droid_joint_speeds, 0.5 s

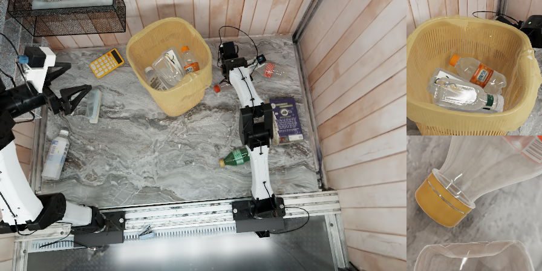R joints 8 143 122 -51 31 74, 556 -318 42, 33 -47 -82, -92 -36 -16, 58. L joints 1 98 140 -78 49 25, 350 187 488, 56 -73 -39, -78 -62 6, 80. Camera 21 -95 1075, 26 -2 -97, -8 -100 0

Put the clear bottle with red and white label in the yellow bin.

[-0.06, -0.37, -0.14, 0.01, -0.07, -0.54, 0.58, 0.00, 0.00, 0.00, 0.00, 0.00, 0.00, 0.15]
